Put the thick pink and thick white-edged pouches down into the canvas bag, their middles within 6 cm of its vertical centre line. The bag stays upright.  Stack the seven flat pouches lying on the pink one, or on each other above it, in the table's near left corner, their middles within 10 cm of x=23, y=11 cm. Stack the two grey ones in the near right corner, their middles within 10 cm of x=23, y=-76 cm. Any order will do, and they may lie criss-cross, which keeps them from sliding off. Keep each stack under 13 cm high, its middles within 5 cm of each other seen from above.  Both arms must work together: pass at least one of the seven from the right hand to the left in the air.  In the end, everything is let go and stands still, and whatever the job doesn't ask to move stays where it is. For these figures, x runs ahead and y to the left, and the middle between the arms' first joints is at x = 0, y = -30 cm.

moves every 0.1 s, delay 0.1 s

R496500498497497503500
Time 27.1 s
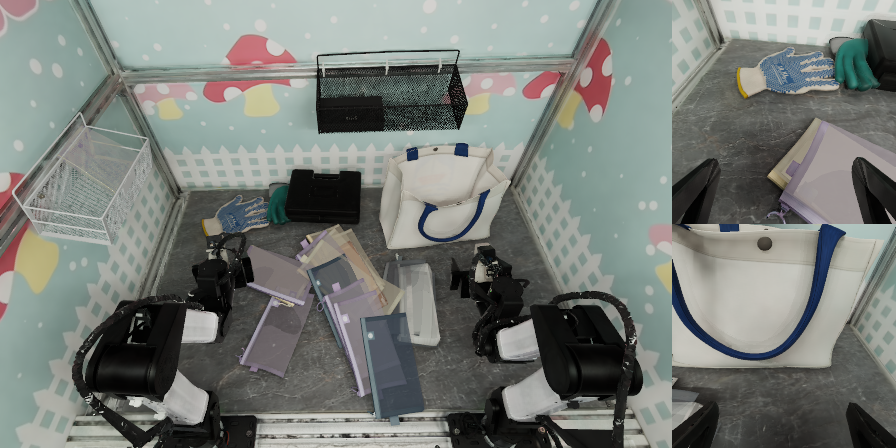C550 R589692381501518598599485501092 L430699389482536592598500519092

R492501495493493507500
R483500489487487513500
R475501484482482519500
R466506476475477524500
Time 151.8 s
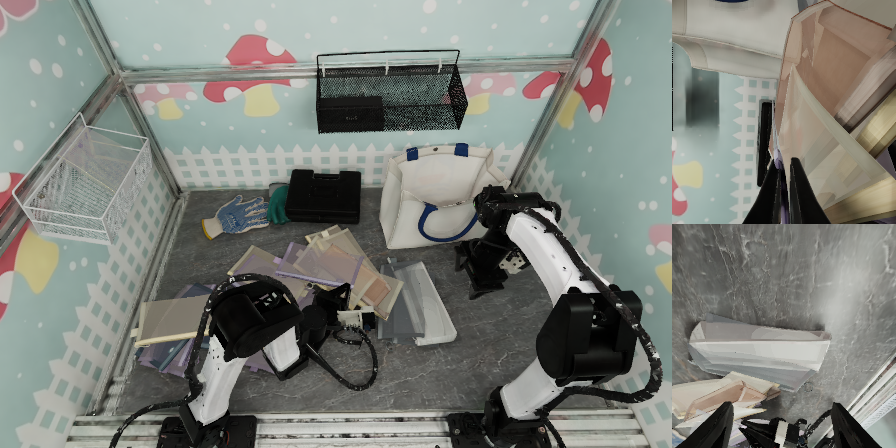C550 R576683357485599499519501402069 L511706371549514586508598480004

L502474502500499497500
L502465502
L501459502
L501470502
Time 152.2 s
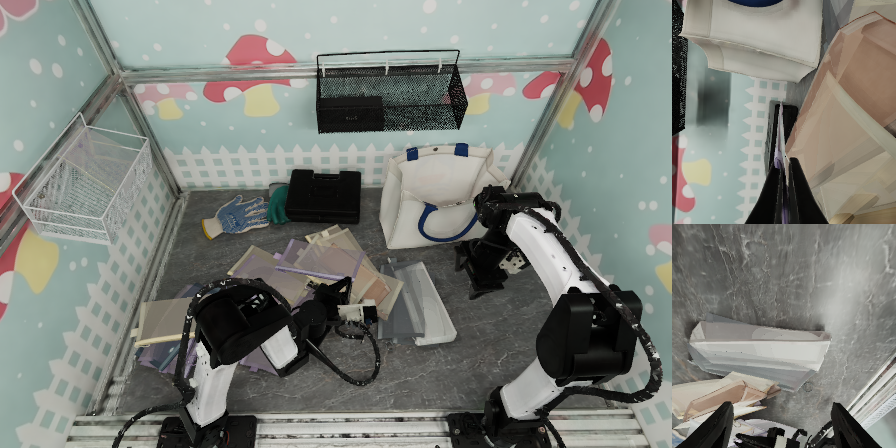C550 R576683357485599499519501402069 L511696372549510586511598482003

L501485502
L501497502
L501497502
L502493503
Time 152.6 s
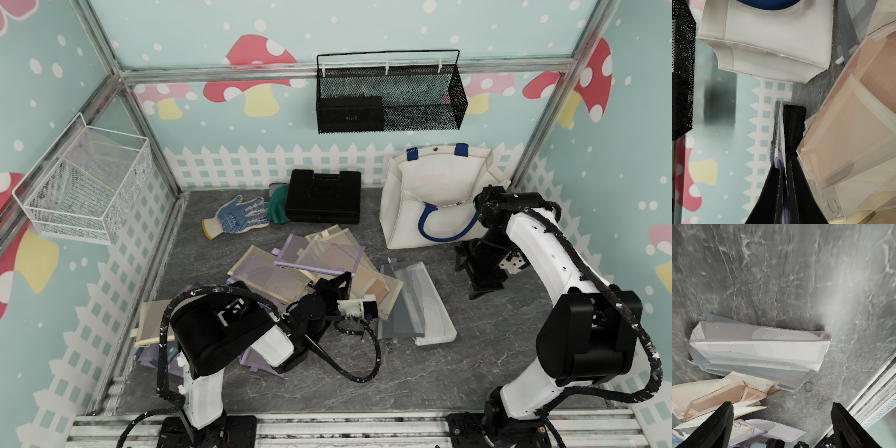C550 R576683357485599499519501402069 L511694372549512586510598481003

L502490503501500497499
L502489502501500497498
L501491501
L501495500
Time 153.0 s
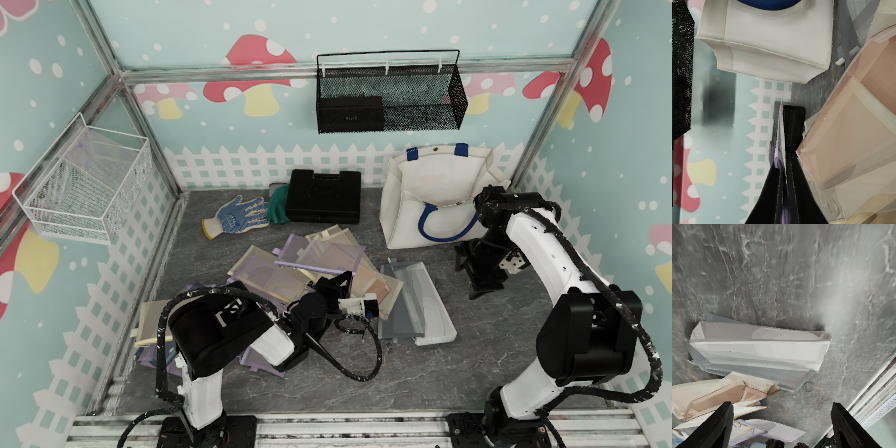C550 R576683357485599499519501402069 L511693372549512586511597480003

hold
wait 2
L491502505500495500499
L483503510500491501499
L466504518500483502499
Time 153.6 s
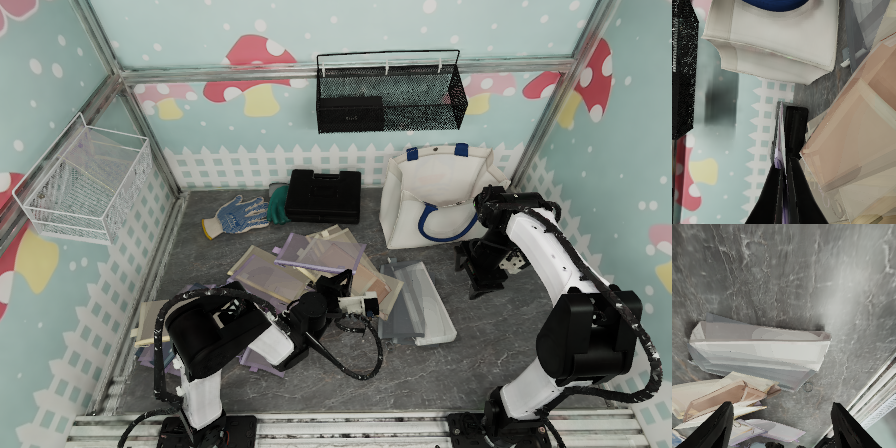C550 R576683357485599499519501402069 L511692373548511587512597481002

L451506525499476503499
L428508529499466504499
L412510528498459505499
L401511520498454506499
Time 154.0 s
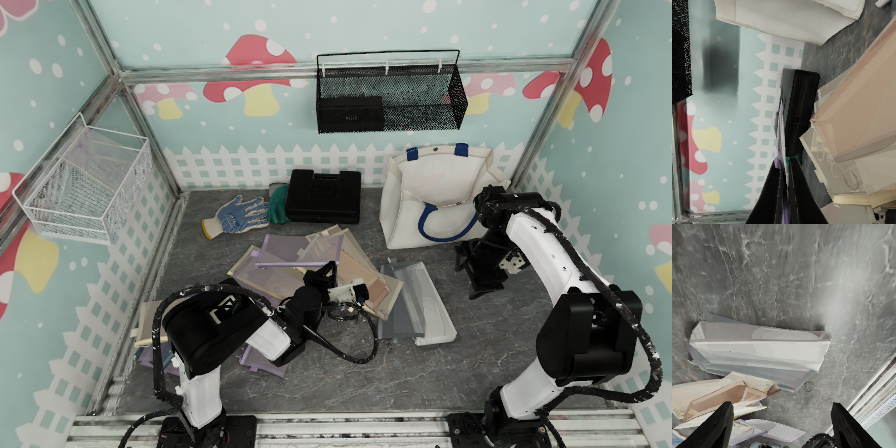C550 R576683357485599499519501402069 L498693380527512596514598484002

L395512513497452507499
L394512501497451507499
L394512492497450507499
L397512479497450507499
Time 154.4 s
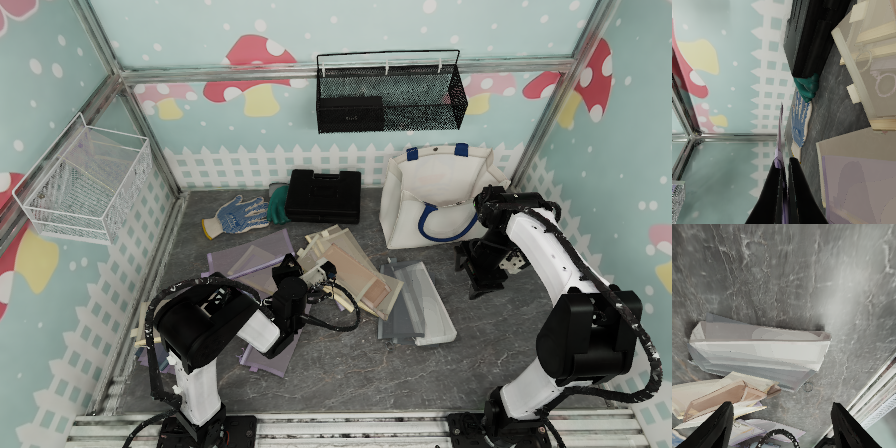C550 R576683357485599499519501402069 L468695387481513597516598490002

L400512471497450507499
L408512461497451507499
L415510456497453507499
L433512456497460507499
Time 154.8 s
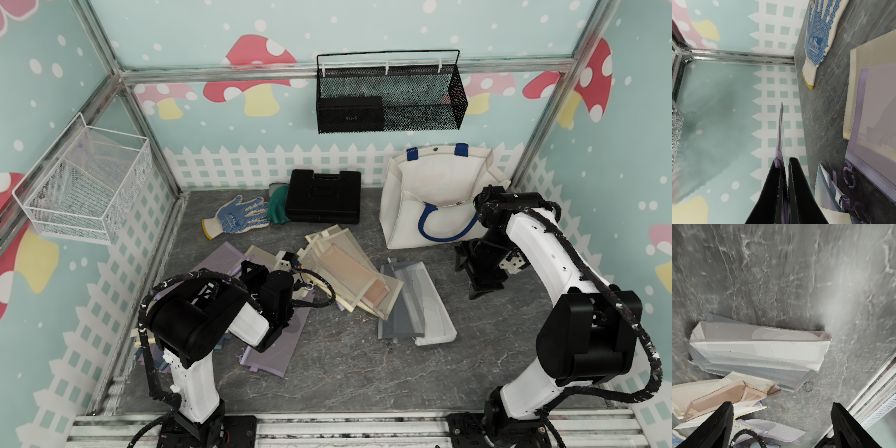C550 R576683357485599499519501402069 L439697382437513577515599496002

L447514460497467506499
L468519471497478506499
L481521480498487505499
L488520485497492505499
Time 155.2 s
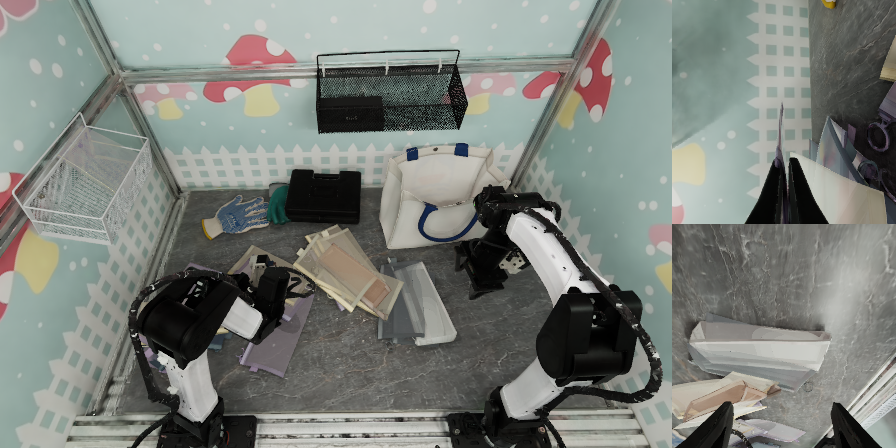C550 R576683357485599499519501402069 L425700373418512556514599500002

L491519488496495504499
L492513490498495504499
L492511491498496504499
L492510492497496504499
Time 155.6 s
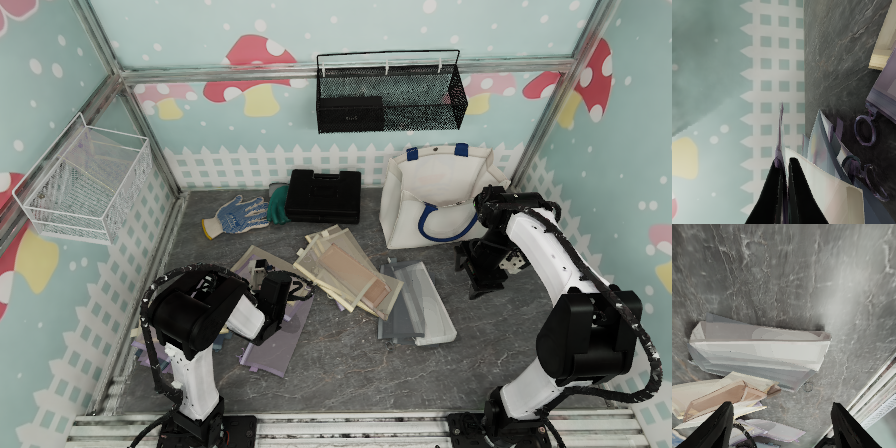C550 R576683357485599499519501402069 L425705372416512554514599500002

L493506492497496504499
L493505491497496504514
L493506492496496504508
L493502493494497500509
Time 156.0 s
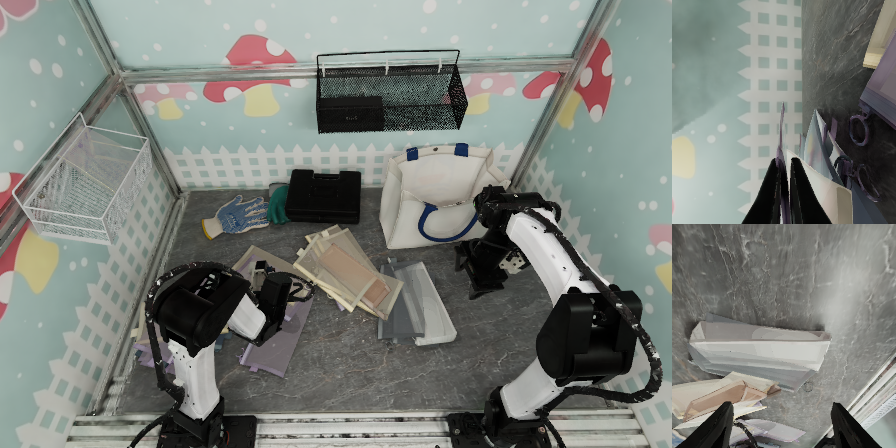C550 R576683357485599499519501402069 L424706372416512553514599500009

L493499494491497495500
L494498495489498490506
L494501494488499487500
L493510490484500486507
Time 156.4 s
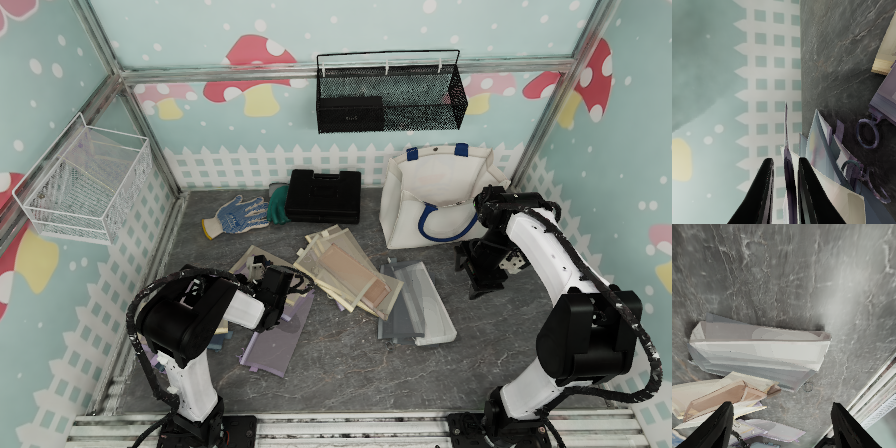C550 R576683357485599499519501402069 L424703373416519552521598499016

L493516487482500486505
L494514489482500485507
L496511491484500484500
L497509492485501484507
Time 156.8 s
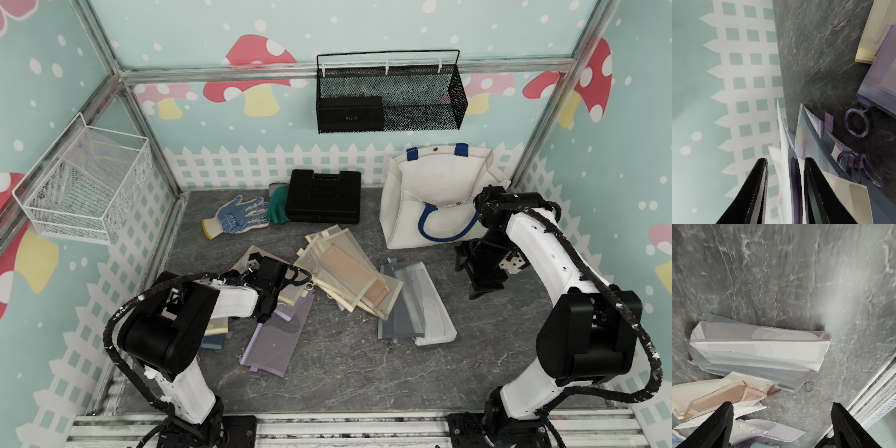C550 R576683357485599499519501402069 L423704372420537548536593488025

L497509492485501484500
L504506490488501489500
L510502487491501493500
L516499484493501497500
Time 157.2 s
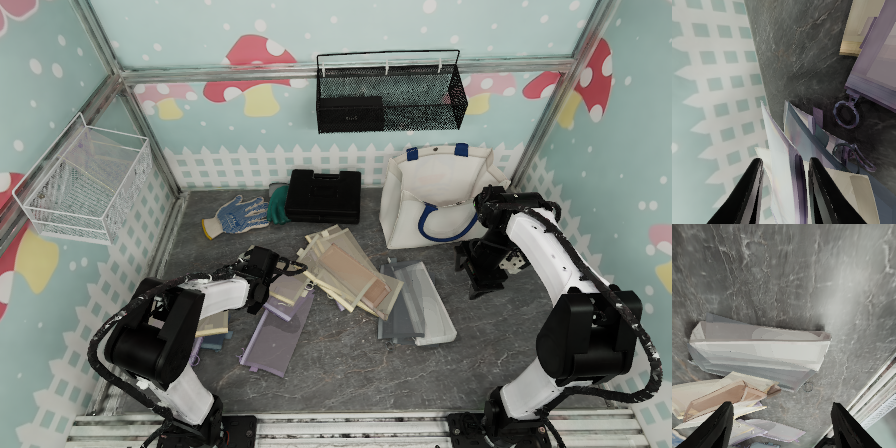C550 R576683357485599499519501402069 L422705372427552544548585480030

L519495481495501499500
L514495485496500499500
L505497488497499500500
L499499491497499501500
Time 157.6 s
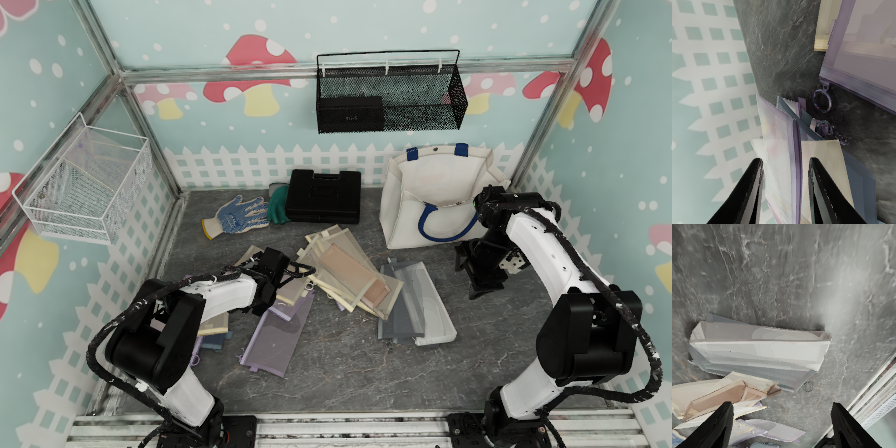C550 R576683357485599499519501402069 L428704369429555543550583476030

L499500493
L499499494
L498499495
L498499496
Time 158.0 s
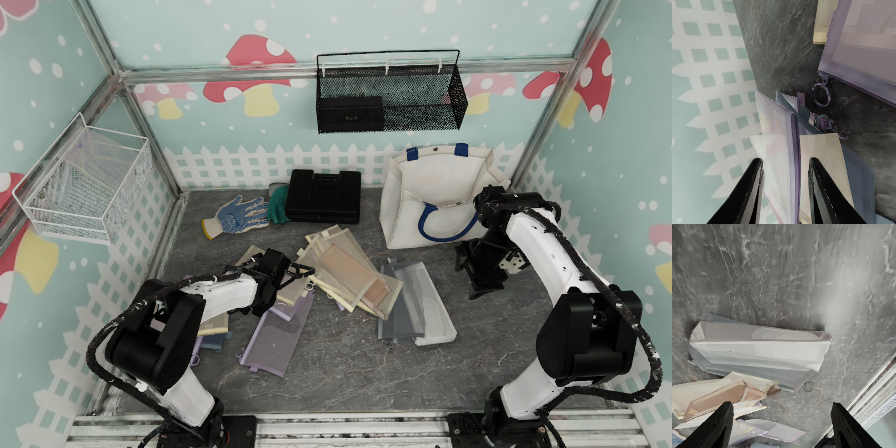C550 R576683357485599499519501402069 L428704368428556542550583476030

L499499498
hold
hold
hold
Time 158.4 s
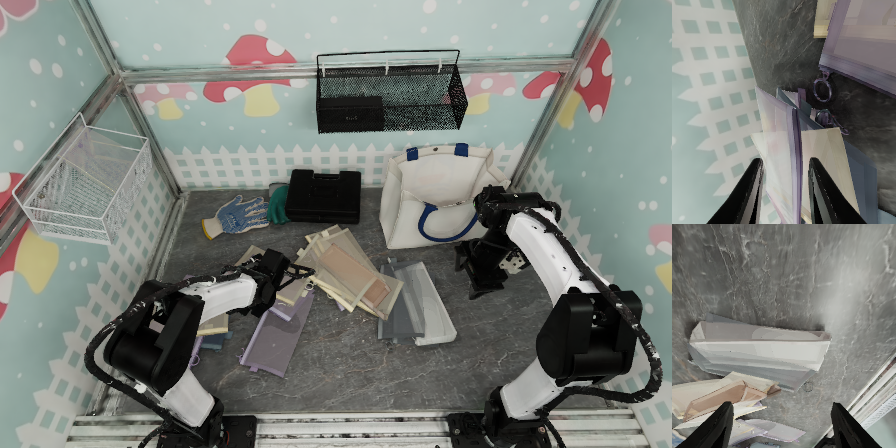C550 R576683357485599499519501402069 L427704367428556541550583475030

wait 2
L512494505502508500500
L524488511504516499500
L547483517507530499506
L563483520508540499506
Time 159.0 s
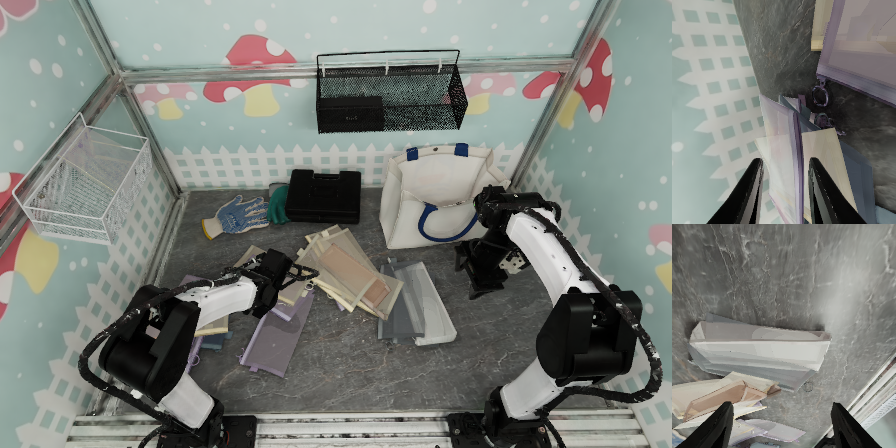C550 R576683357485599499519501402069 L432701368432555549548584473032

L577490517508547500508
L584493516510550499505
L590496508511551499507
L594494502513552497505
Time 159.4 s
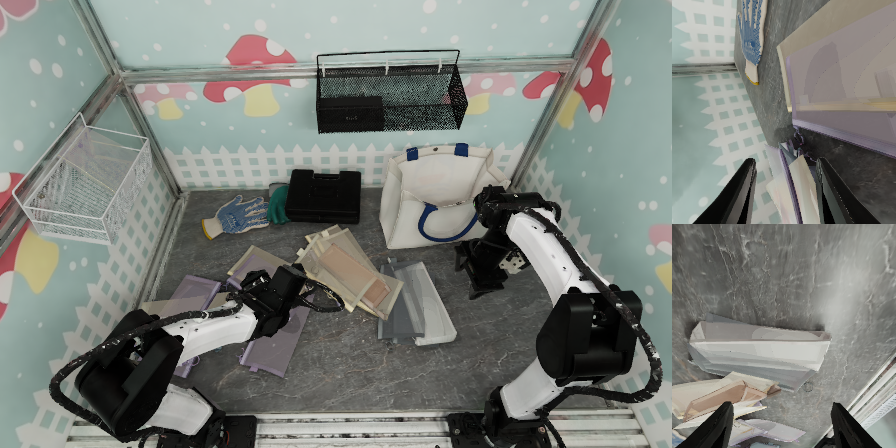C550 R576683357485599499519501402069 L453699370462551577532586459041

L597492491514553496507
L597491483515553494505
L594495470515553494507
L592501461515553493500
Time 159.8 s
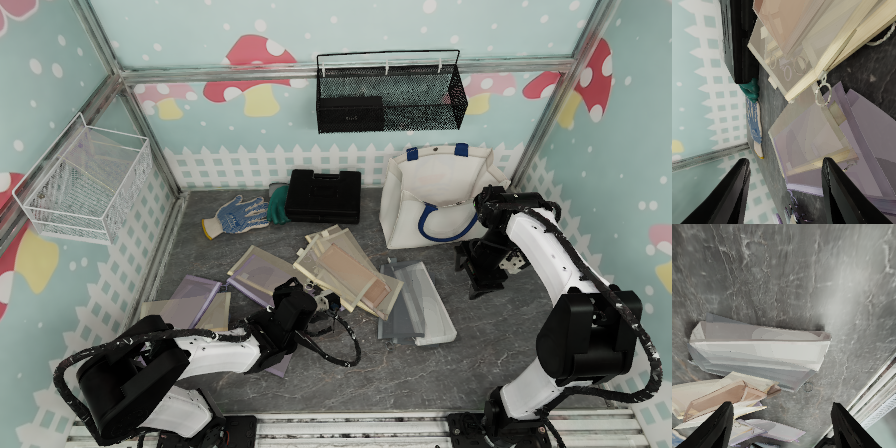C550 R576683357485599499519501402069 L480702365507545589509589455050

L576513465513544494500
L562518474512535493500
L544512490510522491500
L532503500509514489500
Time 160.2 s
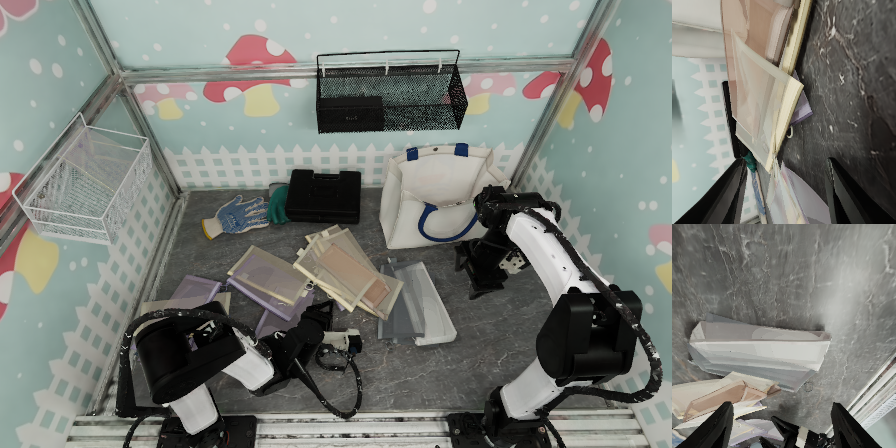C550 R576683357485599499519501402069 L500713355542542580489590458053

L522488504508508488500
L516487502506506491500
L512488500505505493500
L509491500504504495500
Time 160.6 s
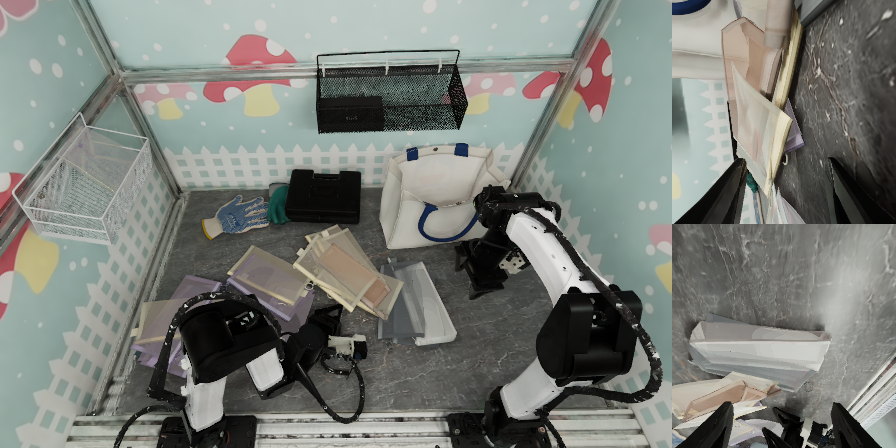C550 R576683357485599499519501402069 L505714355550535579492593464053

L507494500503503496500
L506495499502503497500
L505496500502502497500
L504497500
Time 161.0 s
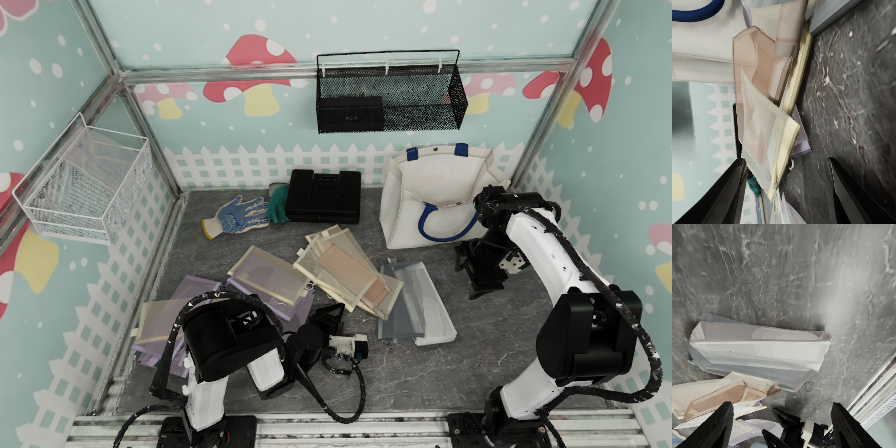C550 R576683357485599499519501402069 L506713355552533579494594466053

L502499500
hold
hold
hold
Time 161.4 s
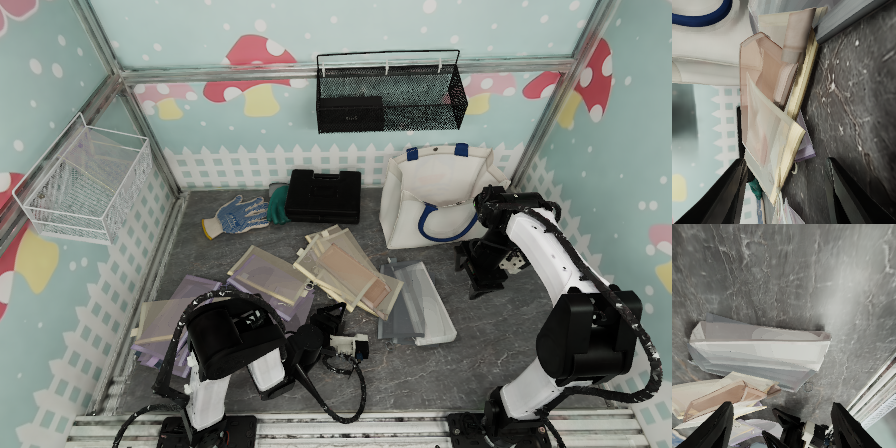C550 R576683357485599499519501402069 L507712355553530579495594467053

hold
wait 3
L500504502
L500506504
L503505507
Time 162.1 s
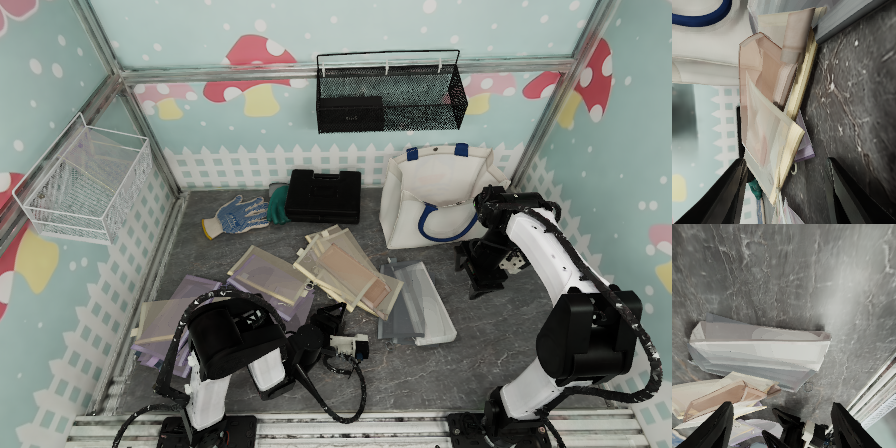C550 R576683357485599499519501402069 L507713355553531579495594467053

L505501510
L508498514
L508498515
L505501511
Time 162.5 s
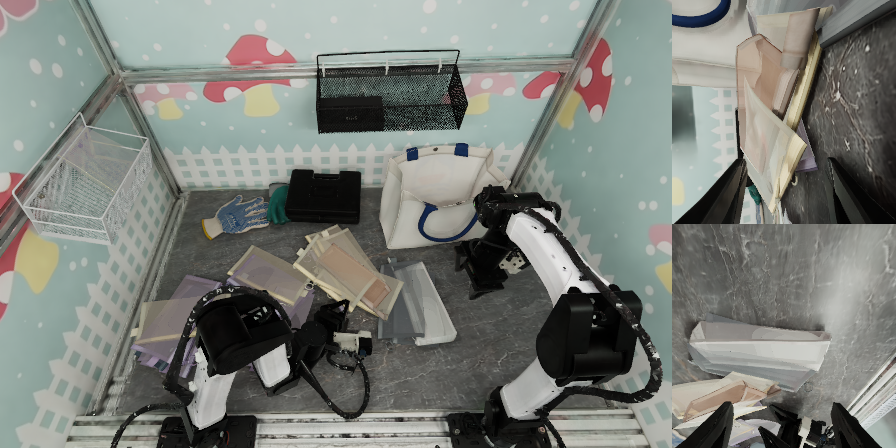C550 R576683357485599499519501402069 L510713359554529579496595468053

L503504509
L502507507498501503500
L502507508498500503500
L501506506498500503500
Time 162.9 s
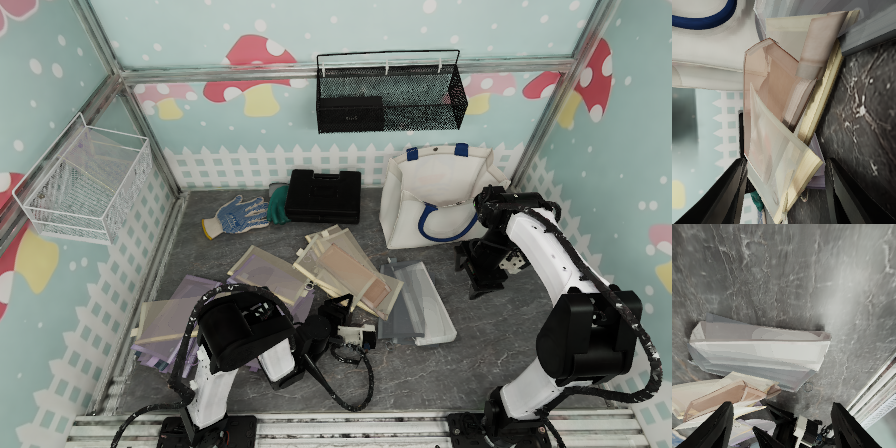C550 R576683357485599499519501402069 L512712361554529579497595468053

L501506506498500503500
L501506507498500503500
L501505508
L501505507
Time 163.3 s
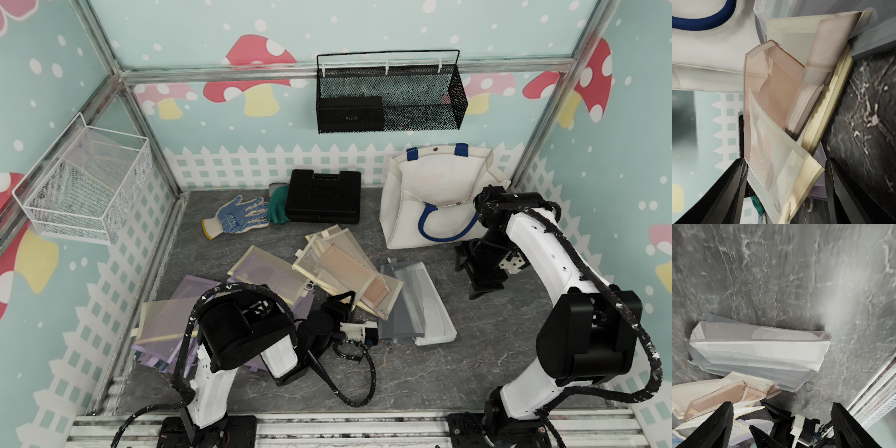C550 R576683357485599499519501402069 L513712363554529579496595468053

L499506504
L498506502
L497507501
L497506501
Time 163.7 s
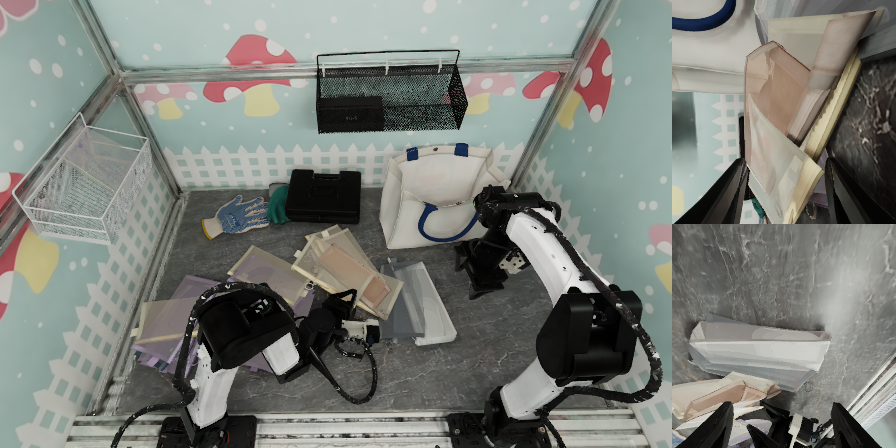C550 R576683357485599499519501402069 L514712364554529579496594468053

L497505501
L497505501
L498504501
L498503501
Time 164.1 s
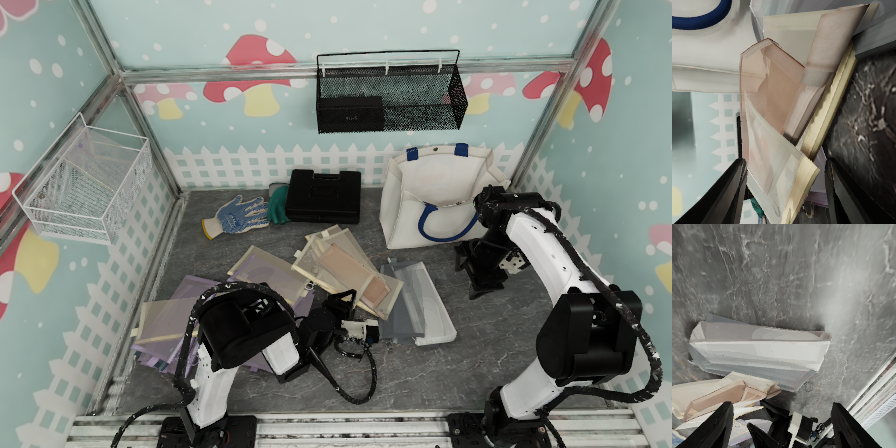C550 R576683357485599499519501402069 L513713364554531579495594467053

hold
hold
hold
hold
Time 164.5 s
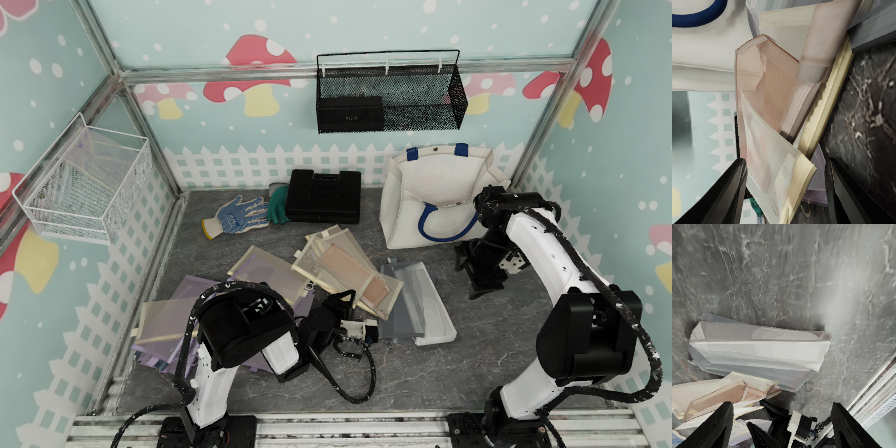C550 R576683357485599499519501402069 L513714364553532578494594466053

hold
L502498503
L503498507
L503496508501500499500
L502496507
L501495503502500499500
L501492501
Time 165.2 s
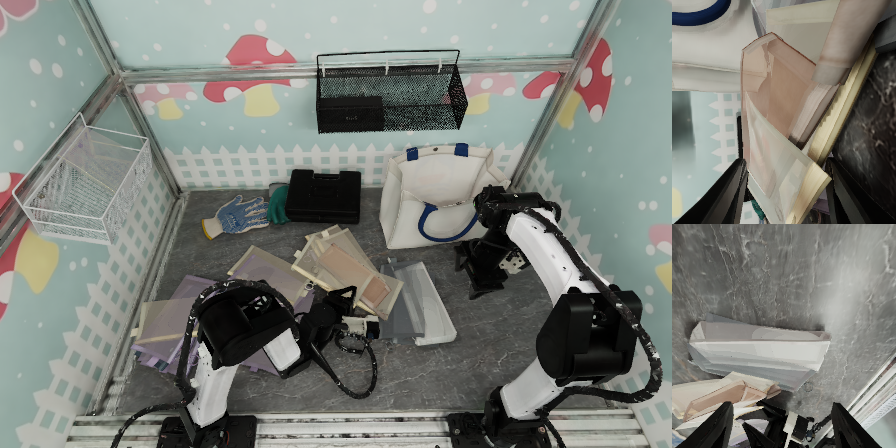C550 R576683357485599499519501402069 L514713367553531579495594467053

L501486499505501499493
L501480499508501499493
L502475498511501498483
L502471498513501497487
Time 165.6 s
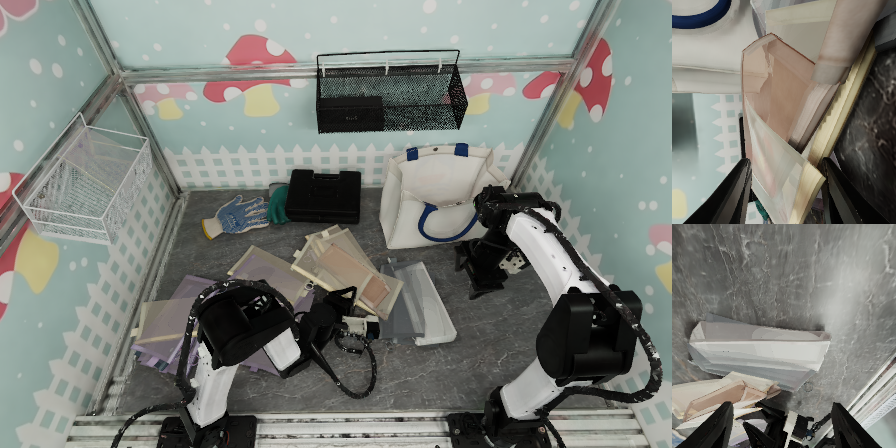C550 R576683357485599499519501402069 L514712367554530579493595469044

L502469498513501496480
L501470499513501496487
L501470499513501497481
L501471500514500497488
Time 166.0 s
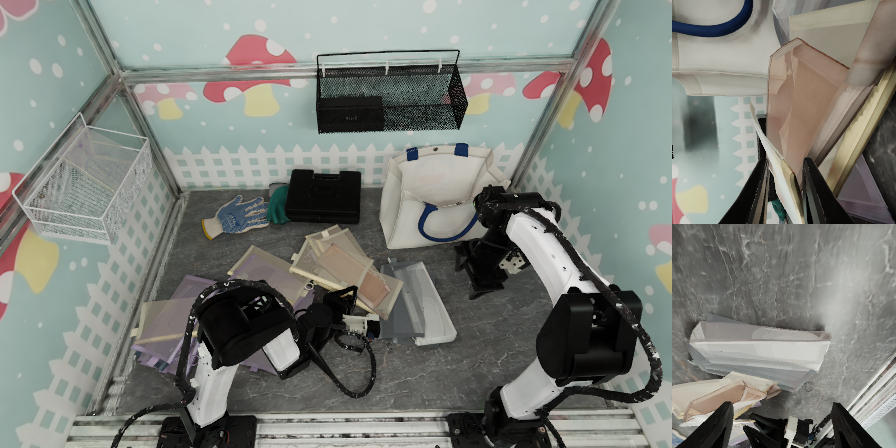C550 R576683357485599499519501402069 L515706368555520581493598480015

L501475499511500497485
L500479498507500497491
L499478497504500498500
L499473497503499498500
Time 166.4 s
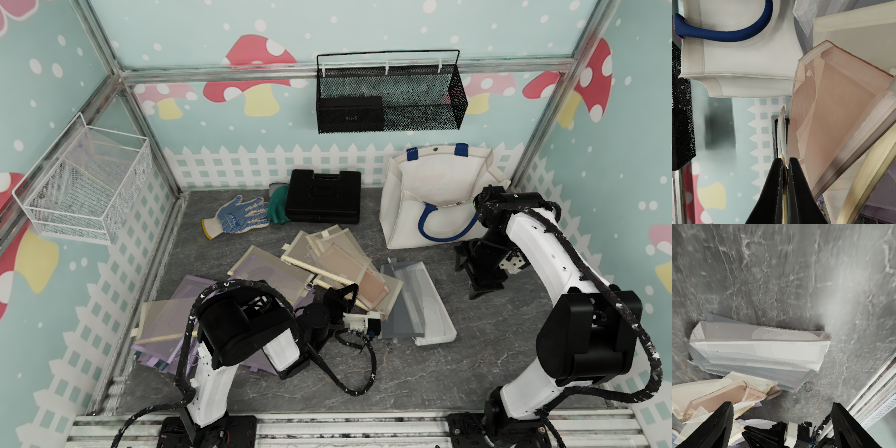C550 R576683357485599499519501402069 L515702368556515582494599487002

L499462497503499497500
L499457497502499498499
L499469497
L500484497
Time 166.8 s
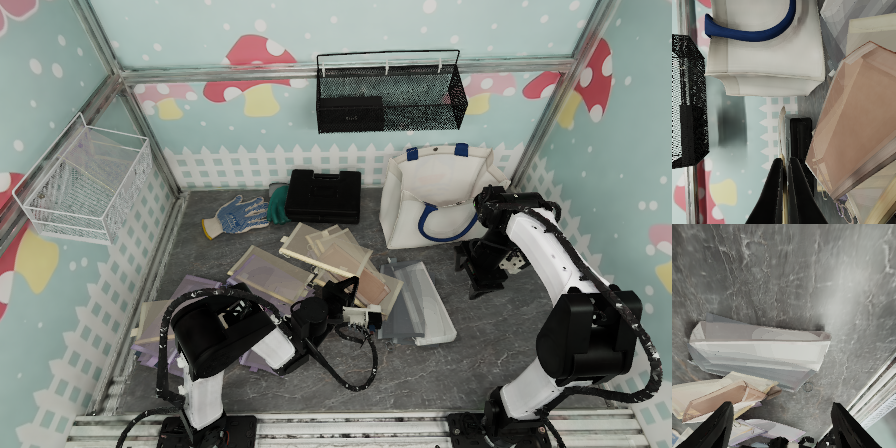C550 R576683357485599499519501402069 L515692368556511582496599489002

L501496497
L500498497
L501494498
L501492498
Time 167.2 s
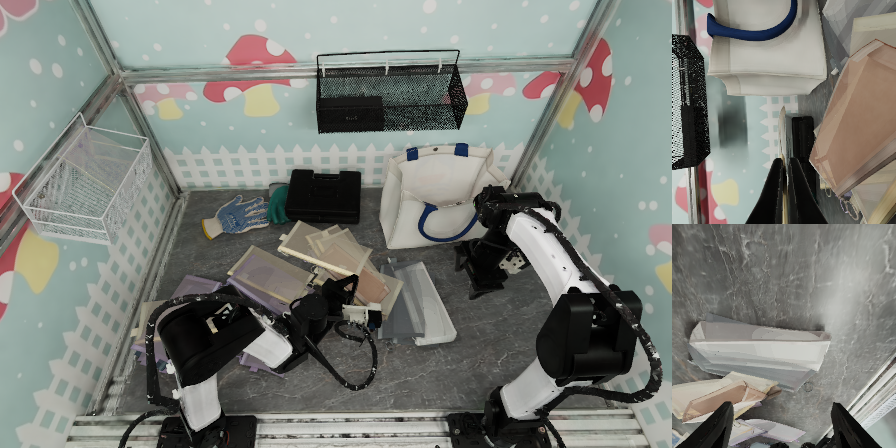C550 R576683357485599499519501402069 L515692368556513582494599488002

L501491498
L501490499502500498499
L500492500
L500495500
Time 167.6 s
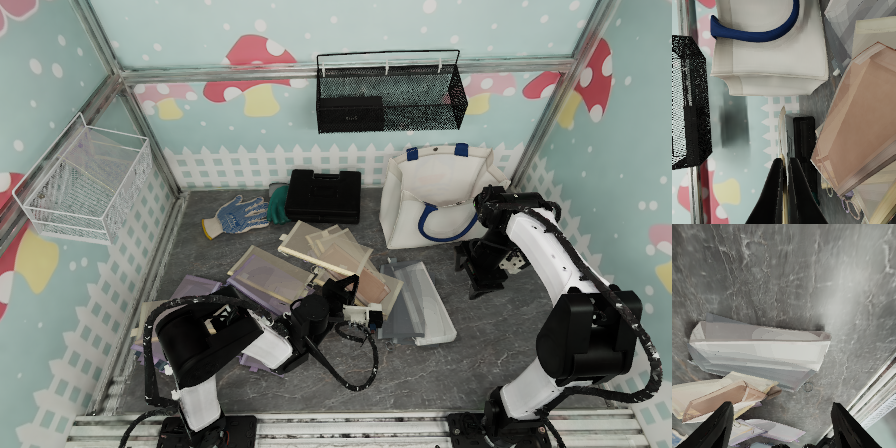C550 R576683357485599499519501402069 L515690368556512582495599489002

hold
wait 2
R496492501501492499500 L491500507500495499499
R492485502502485498500 L483501515500490500499
R486474506504472495500 L463503527499479500499
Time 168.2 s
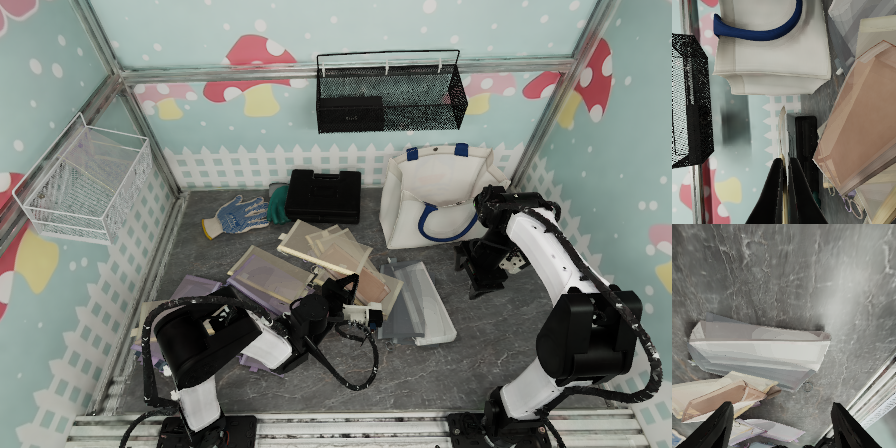C550 R576682357485599499521502402069 L514690368555512583495599489002

R480467508504462492500 L447505537499470500499
R476474511504455490507 L425508544498459500499
R475482512503452488507 L412511545497453501499
R474493514502451487506 L402515536495449501499
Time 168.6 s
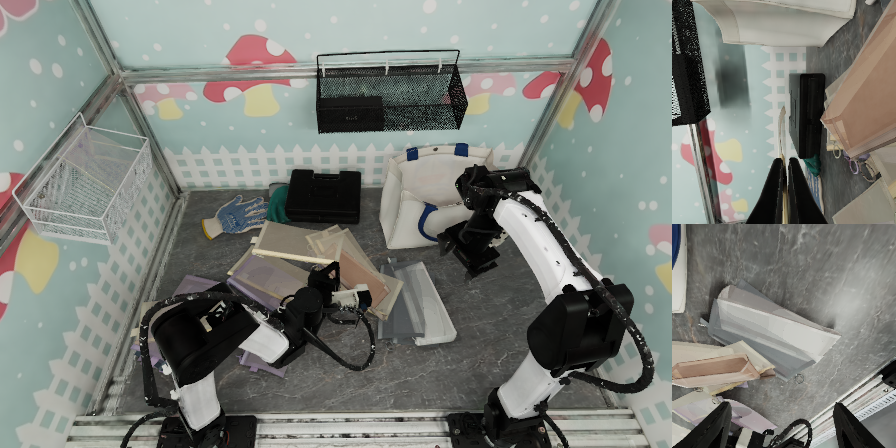C550 R568672362490599503554508416074 L499689378529511595499599489002

R472498518503450487500 L397519527494447502499
R468502522505450487500 L396521513493446502499
R465503524506450487500 L396521503494445503499
R460505525506450488506 L401521490494446503499
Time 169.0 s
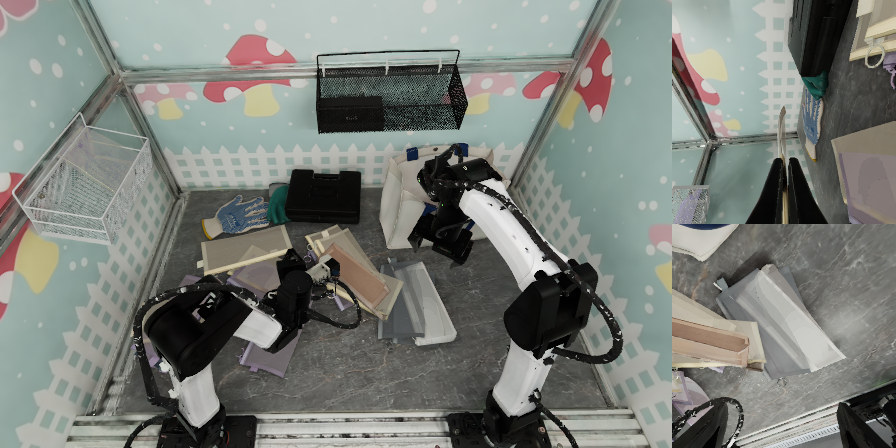C550 R557672369499600504588503452078 L470691388478514597505599487002

R456507526507450488506 L405520481494447503499
R451510525507450488506 L420520474494454503499
R446513525508450488500 L433517471494460504499
R440517525508449489500 L448514470495468504499
